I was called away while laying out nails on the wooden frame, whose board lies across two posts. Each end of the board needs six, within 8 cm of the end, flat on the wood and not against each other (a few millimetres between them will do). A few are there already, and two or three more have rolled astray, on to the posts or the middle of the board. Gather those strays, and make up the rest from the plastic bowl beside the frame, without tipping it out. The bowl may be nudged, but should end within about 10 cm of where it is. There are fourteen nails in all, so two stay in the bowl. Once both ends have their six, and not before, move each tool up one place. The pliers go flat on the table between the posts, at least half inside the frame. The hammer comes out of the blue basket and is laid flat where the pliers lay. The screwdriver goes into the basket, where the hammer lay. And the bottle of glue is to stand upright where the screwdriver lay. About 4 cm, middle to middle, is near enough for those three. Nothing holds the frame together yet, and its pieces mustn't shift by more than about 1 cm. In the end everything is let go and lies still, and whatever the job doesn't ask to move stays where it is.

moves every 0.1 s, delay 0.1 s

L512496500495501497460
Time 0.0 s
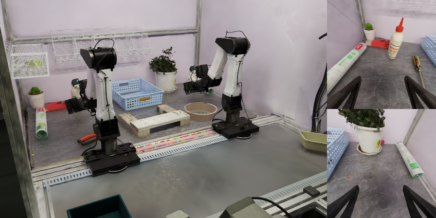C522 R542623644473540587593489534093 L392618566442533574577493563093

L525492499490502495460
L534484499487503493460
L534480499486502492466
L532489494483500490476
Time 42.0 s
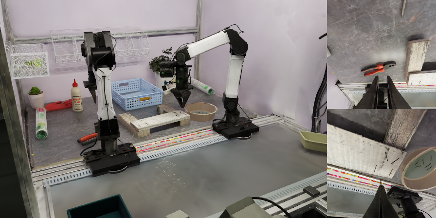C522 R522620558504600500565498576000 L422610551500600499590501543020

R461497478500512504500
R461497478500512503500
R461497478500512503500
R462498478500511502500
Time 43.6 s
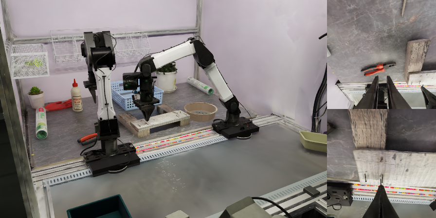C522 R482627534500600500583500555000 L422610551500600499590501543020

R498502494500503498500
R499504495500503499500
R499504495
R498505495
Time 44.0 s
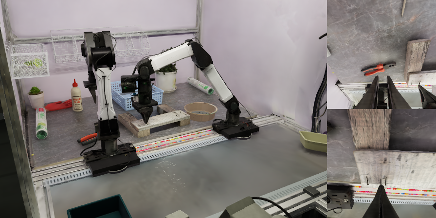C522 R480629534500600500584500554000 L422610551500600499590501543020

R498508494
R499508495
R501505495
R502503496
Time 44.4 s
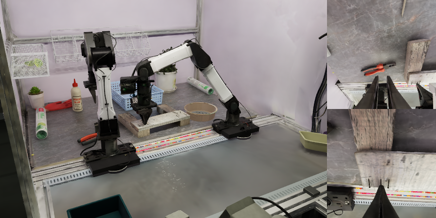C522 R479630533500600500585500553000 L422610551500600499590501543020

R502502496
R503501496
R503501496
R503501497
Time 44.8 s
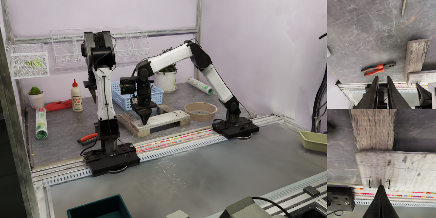C522 R479631532500600500585500553000 L422610551500600499590501543020

R503501498
R502501500
hold
hold
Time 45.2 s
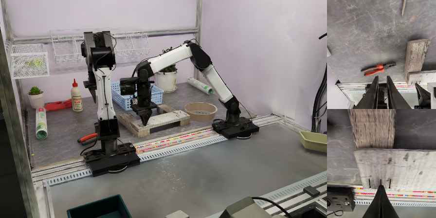C522 R479631532500600500585500552000 L422610551500600499590501543020

hold
hold
hold
hold
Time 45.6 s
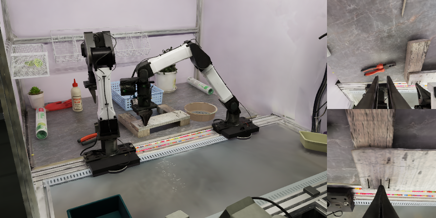C522 R480631532501600500585499552000 L422610551500600499590501543020

hold
R499499500500500500514
R499499500500500500510
R499499500500500500506
R498498500
R498498500
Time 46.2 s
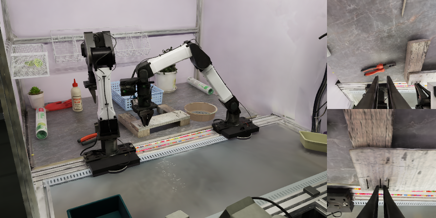C522 R480631532502600500585498552010 L422610551500600499590501543020

R498498500
hold
R505480505500499500500
R512462510500497500500
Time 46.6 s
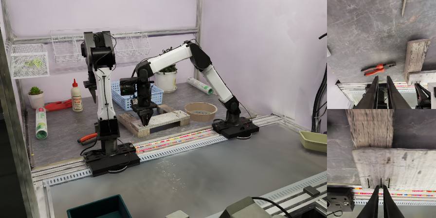C522 R480631532502600500585499552010 L422610551500600499590501543020

R522458516500496500500
R529457522500495502500
R534462527499495503510
R537471529500495501510
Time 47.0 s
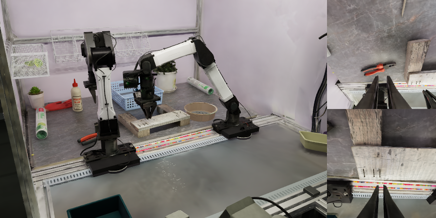C522 R485622536502600500584498554012 L422610551500600499590501543020

R536483528500494501506
R536490527500493501500
R536496527500493501500
R531498527500493503500
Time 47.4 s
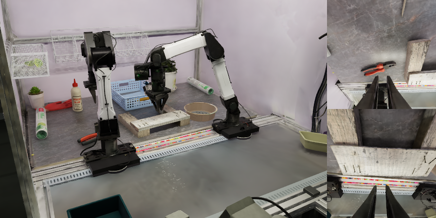C522 R498618545505600500582496557020 L422610551500600499590501543020

R529500527500493505500
R528501526500493505500
R528501526500492505500
R527502526500492506500
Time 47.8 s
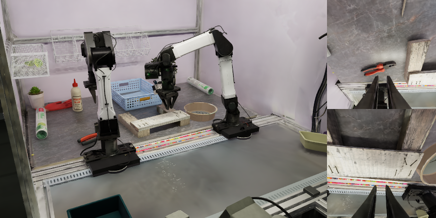C522 R509619553506600499580496560020 L422610551500600499590501543020

R528503527500492505500
R529504526500492505500
R528504526501492505500
R529505525501491505500
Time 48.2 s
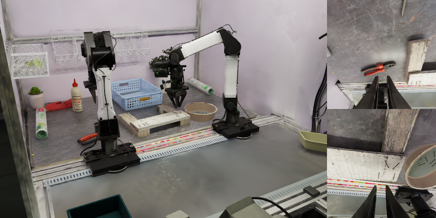C522 R519621562505600499578497562020 L422610551500600499590501543020

R529505526501491505500
R529505526501491504500
R529506526501491504500
R529506525501491504500
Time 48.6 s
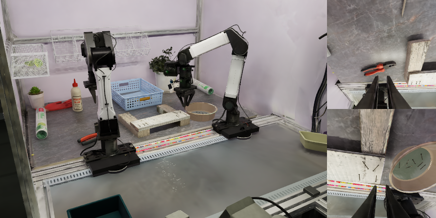C522 R531623571504600498576498565020 L422610551500600499590501543020

R530509525501490504500
R528511524502490504500
R518508515502491503500
R508514509502491503500
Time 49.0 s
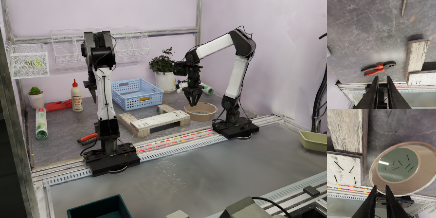C522 R540625578504600497574499567020 L422610551500600499590501543020

R502519505502491504500
R502523504502493503500
R501519504502495503500
R498516505502496503500
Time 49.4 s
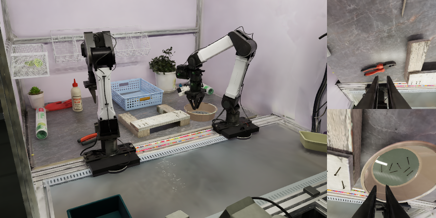C522 R542630579503600497569500572020 L422610551500600499590501543020

R498515504502497503500
R499514503502498503500
R500513502502499502500
R499512502501499502500
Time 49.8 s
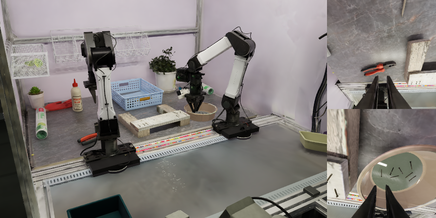C522 R542634580502600498568500573020 L422610551500600499590501543020

R499513502
R500513502
R501510501
R501506501502499503500
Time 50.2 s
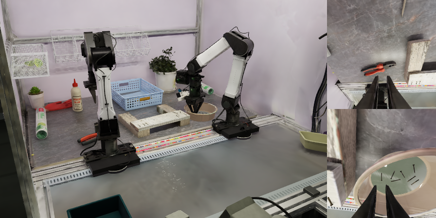C522 R542637580503600498568500573020 L422610551500600499590501543020

R500504501502499502500
R501503501
R500502501
hold
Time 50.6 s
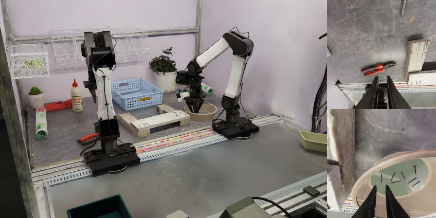C522 R542638580502600498568500573020 L422610551500600499590501543020

hold
hold
R500498501
R500498501
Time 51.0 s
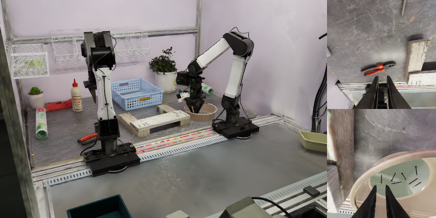C522 R542639580501600499568500574020 L422610551500600499590501543020

hold
hold
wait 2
R500508500
R500516500
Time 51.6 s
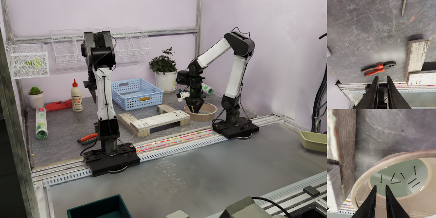C522 R542639580501600500567500574020 L422610551500600499590501543020

R499519500
R498518501
R496511502500500501480
R496506502500500501480
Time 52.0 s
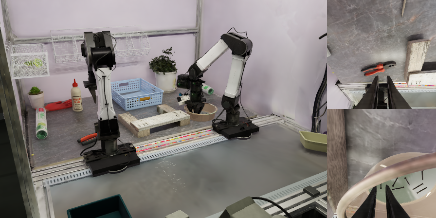C522 R542643580501600499567500574013 L422610551500600499590501543020

R499505502500500500494
R500505501
R501505501
R501505501
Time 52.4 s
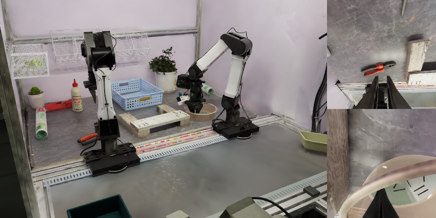C522 R542643580500600499567501574000 L422610551500600499590501543020

R501482501500502499500
R501459501500503499500
R492441497500505500500
R483432493500506501500
R476443480498507498500
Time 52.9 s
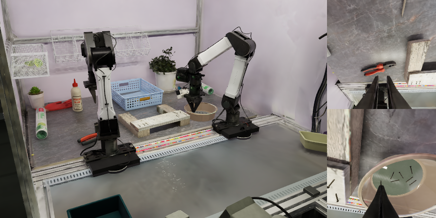C522 R537629582496600502568501573000 L422610551500600499590501543020

R472456470496507495500
R473471469496508494500
R475482474497510494500
R475491477498511495500
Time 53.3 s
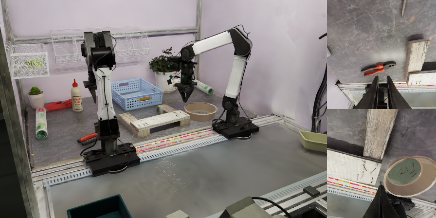C522 R527618574497600501569502573000 L422610551500600499590501543020

R472495478499511497500
R468498479499510498500
R467500480500510499500
R465501481500510500500
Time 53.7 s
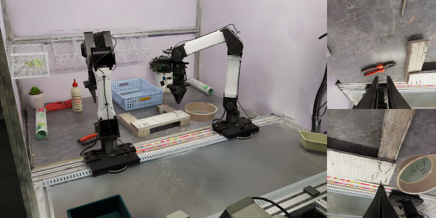C522 R518618567501600499573500569000 L422610551500600499590501543020

R464502480500510500500
R462503481500509501500
R461503480500509501500
R462503480500509501500
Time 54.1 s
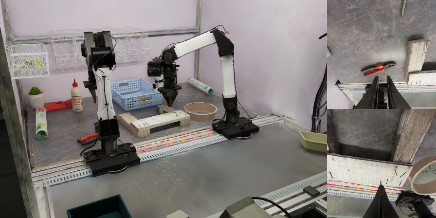C522 R507620561502600499576499565000 L422610551500600499590501543020

R462503479500509501500
R462503479500508501500
R463504478500508501500
R464504478500508500500
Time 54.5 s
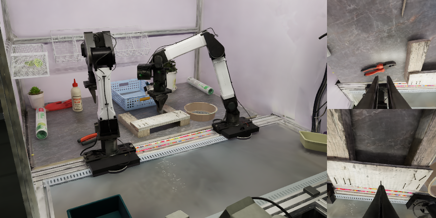C522 R495622555501600500580500561000 L422610551500600499590501543020

R467504478500508499500
R479502484500507498500
R484504487500506498500
R488505488500506497500
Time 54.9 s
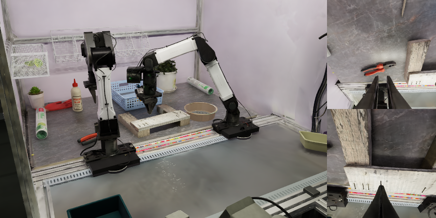C522 R484624549499600500582501557000 L422610551500600499590501543020

R485506488500505498500
R488506488500504498500
R494508491500503498500
R497508493500503498500
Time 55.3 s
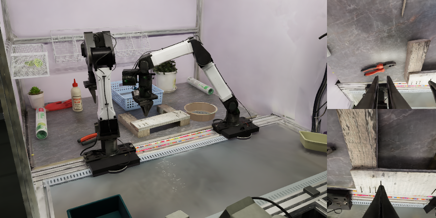C522 R480626546500600500584500554000 L422610551500600499590501543020

R497509495500502498500
R496510494
R495511494
R495511494
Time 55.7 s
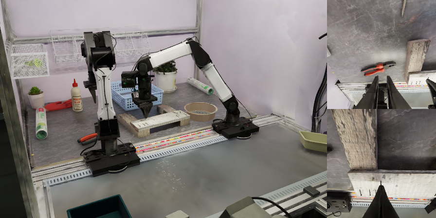C522 R480629546501600500584499554000 L422610551500600499590501543020

R495509494
R497507494
R499506495
R500506495
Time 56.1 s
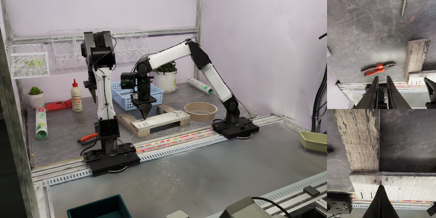C522 R478630546500600500584500554000 L422610551500600499590501543020

R500506495
R500506495
R500505496
R500502498
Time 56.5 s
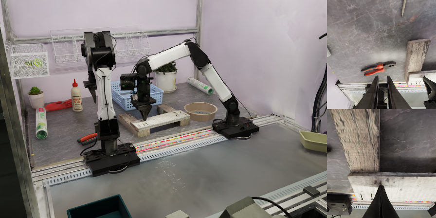C522 R478631545501600500585499553000 L422610551500600499590501543020

R499498499
R499498500
R499498500
R499498500
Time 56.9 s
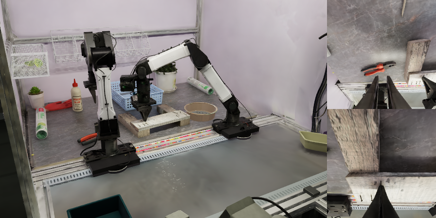C522 R479632545502600500585498553000 L422610551500600499590501543020

hold
hold
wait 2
R501500500500500500514
R501500500500500500510
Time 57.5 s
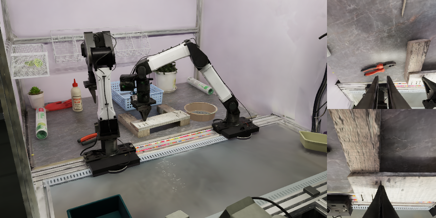C522 R478631545501600500585499553002 L422610551500600499590501543020

R501500500500500500507
hold
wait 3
R507481504500498500500
R513462509500495500500
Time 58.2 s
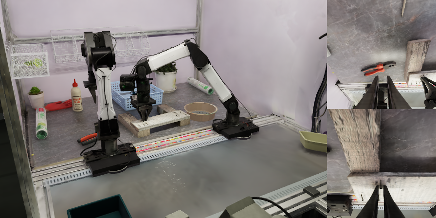C522 R478631545501600500585499553011 L422610551500600499590501543020

R521457515500492500500
R525454520499490502500
R529461525499490503509
R535472527500490501509
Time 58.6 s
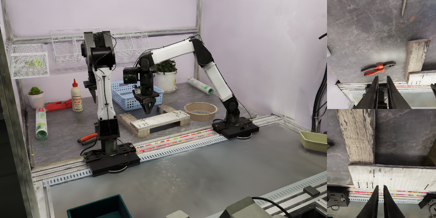C522 R483622548501600500582499557013 L422610551500600499590501543020

R537484525500489499505
R536489525500488500500
R535493525500488501500
R532495526500488502500
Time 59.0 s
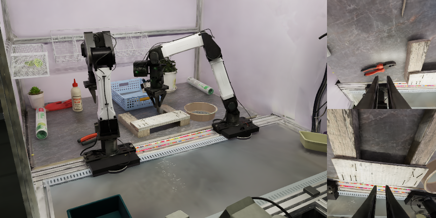C522 R495618556504600499577497564020 L422610551500600499590501543020

R529497526500487504500
R527499526500487504500
R527501525500487505500
R526501525500487505500
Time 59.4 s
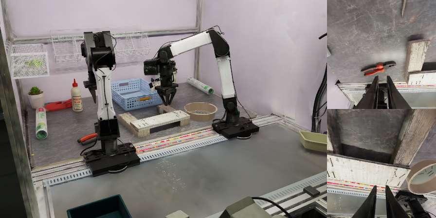C522 R508619565505600499570497571020 L422610551500600499590501543020

R526501525501487505500
R526500525501487505500
R527501525501486504500
R527502525501486504500
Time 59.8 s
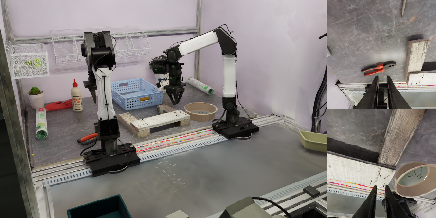C522 R517620572504600498565498576020 L422610551500600499590501543020

R528503526501486504500
R528503526501486504500
R528503525501486504500
R528502525501485504500
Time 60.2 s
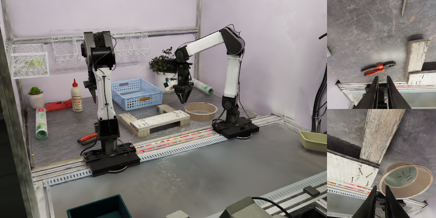C522 R528622580504600498558500581020 L422610551500600499590501543020

R528503524501485503500
R529503524502485503500
R529504524502485503500
R530504524502485503500
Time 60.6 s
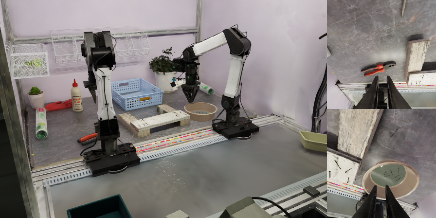C522 R540624589503600497550501587020 L422610551500600499590501543020

R529505525502484503500
R528506524502484503500
R518504517502486502500
R510511511502487502500
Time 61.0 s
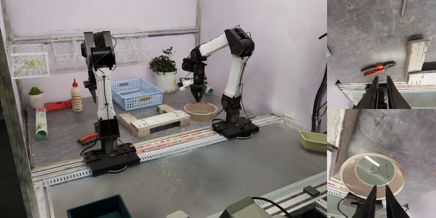C522 R550626596503600497543502590020 L422610551500600499590501543020

R504516507502488502500
R504520505502490502500
R503516506502493502500
R500515506502495502500
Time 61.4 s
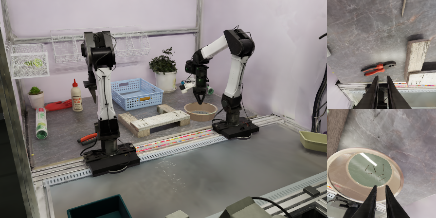C522 R551630597502600498534501594020 L422610551500600499590501543020

R499513505502496502500
R499513504501497501500
R499512503
R499512503
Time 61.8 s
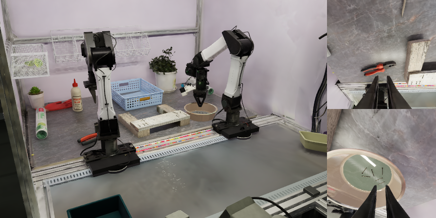C522 R551634598502600498532501595020 L422610551500600499590501543020

R500512502
R501511501
R500508502
R500505502
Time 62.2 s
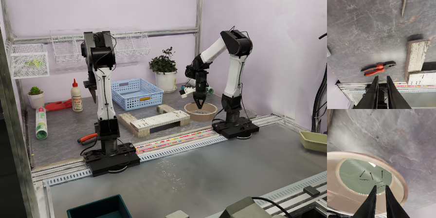C522 R551636598502600499532501595020 L422610551500600499590501543020

R500503502
R501502501
R501502500
R501502500
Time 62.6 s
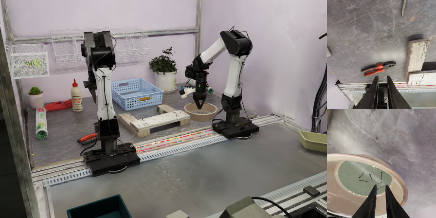C522 R550637598501600499532500595020 L422610551500600499590501543020

R501502500
hold
hold
hold
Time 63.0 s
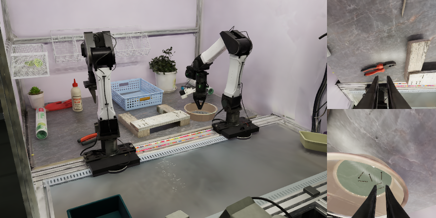C522 R551637598501600499531500595020 L422610551500600499590501543020

hold
R498511501
R496521502
R497523502
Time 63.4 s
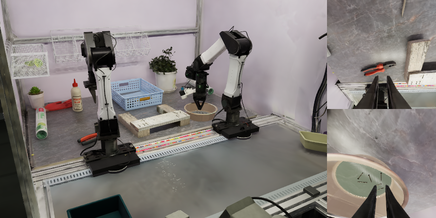C522 R551639598501600499531501595020 L422610551500600499590501543020

R496518503
R494508505502501503481
R495504504502501502481
R495504500500501502494
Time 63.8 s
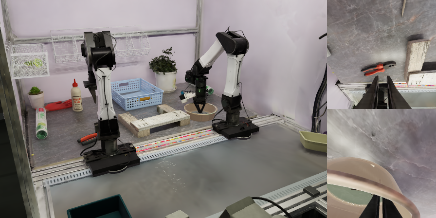C522 R551643599503600499531500595003 L422610551500600499590501543020

R497504499
R497504499
R497504499
R497480499500503502500
R497457499500506502500
R487438494500508502500
R479428489501510502500
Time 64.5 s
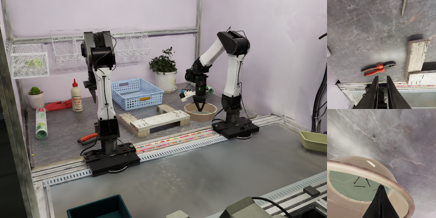C522 R550638599501600499533500594000 L422610551500600499590501543020

R471439473498510500500
R470453461496512497500
R472468459495514497500
R474476465496516497500
